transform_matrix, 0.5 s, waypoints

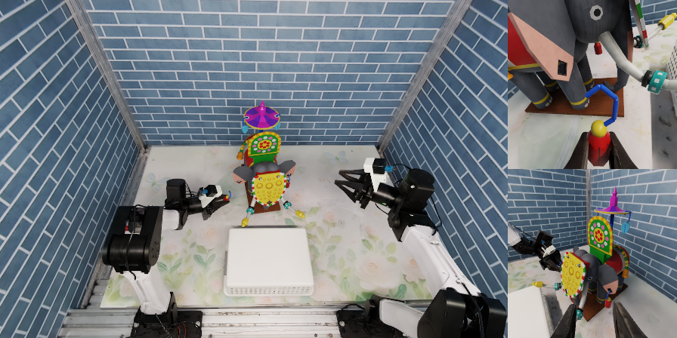R 323 -206 306, 51 86 -4, 86 -50 4, 34. L 380 154 103, 38 -89 -26, -92 -33 -22, 19. Camera -123 63 882, 64 -2 -77, -1 -100 1
right matrix: -0.012 0.862 0.506 0.323 0.057 -0.505 0.861 -0.206 0.998 0.039 -0.043 0.306; gripper: 0.034
left matrix: -0.108 -0.918 0.382 0.380 -0.323 -0.331 -0.887 0.154 0.940 -0.220 -0.261 0.103; gripper: 0.019

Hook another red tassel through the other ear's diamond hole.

right matrix: 0.040 0.864 0.501 0.325 0.044 -0.503 0.863 -0.206 0.998 -0.013 -0.058 0.302; gripper: 0.035
left matrix: -0.165 -0.917 0.364 0.413 -0.288 -0.308 -0.906 0.132 0.943 -0.255 -0.213 0.106; gripper: 0.012
